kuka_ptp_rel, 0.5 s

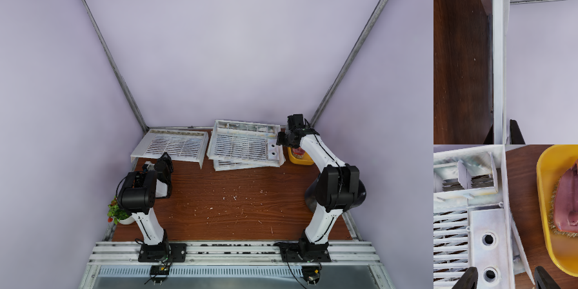R joints 2 108 93 -40 4 14, 493 -291 165, 55 -3 -83, -20 -98 -9, 56. L joints 3 107 31 66 -9 -90, 451 353 109, 96 20 -17, 18 0 98, 11. Camera -112 53 891, 63 2 -78, 0 -100 -2

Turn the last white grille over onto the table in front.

R: GRIP(55.7)
L: PTP_REL {A1 -0.11, A2 -5.15, A3 1.55, A4 2.40, A5 -0.21, A6 -0.89}
L: GRIP(0.0)
